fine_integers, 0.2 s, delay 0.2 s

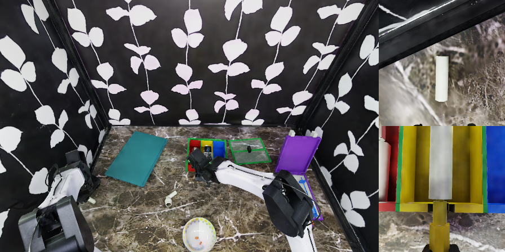R 391 -4 57, 51 -3 -86, -5 -100 0, 14. L 276 490 89, 13 30 -95, 91 -41 0, 36. Camera -60 57 836, 70 2 -72, 2 -100 -1
39129,-400,5712,30153,-831,8266,1387,27643,48991,8898,-24606,-15918,-4073,3555

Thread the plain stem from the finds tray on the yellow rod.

39173,-487,4757,30208,-821,8241,0,27637,49002,8902,-24599,-15915,-4073,3630
